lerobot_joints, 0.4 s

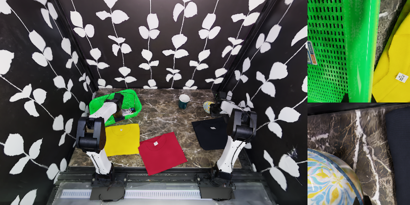R joints -11 118 83 -32 3 81, 458 -417 48, 36 -15 -92, -93 5 -37, 4. L joints -5 103 73 -47 -8 63, 377 299 82, 23 11 -97, -89 -38 -25, 16. Camera -122 58 880, 63 -1 -77, 0 -100 1
{"right_j1.pos": -11.3, "right_j2.pos": 118.1, "right_j3.pos": 83.0, "right_j4.pos": -32.3, "right_j5.pos": 3.1, "right_j6.pos": 80.8, "right_grip.pos": 4, "left_j1.pos": -4.7, "left_j2.pos": 103.1, "left_j3.pos": 73.3, "left_j4.pos": -46.9, "left_j5.pos": -7.7, "left_j6.pos": 63.5, "left_grip.pos": 18}

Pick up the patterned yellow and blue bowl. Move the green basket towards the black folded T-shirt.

{"right_j1.pos": -10.6, "right_j2.pos": 115.0, "right_j3.pos": 84.9, "right_j4.pos": -38.2, "right_j5.pos": 3.4, "right_j6.pos": 81.4, "right_grip.pos": 0, "left_j1.pos": -5.5, "left_j2.pos": 101.8, "left_j3.pos": 76.8, "left_j4.pos": -51.7, "left_j5.pos": -7.9, "left_j6.pos": 62.8, "left_grip.pos": 0}
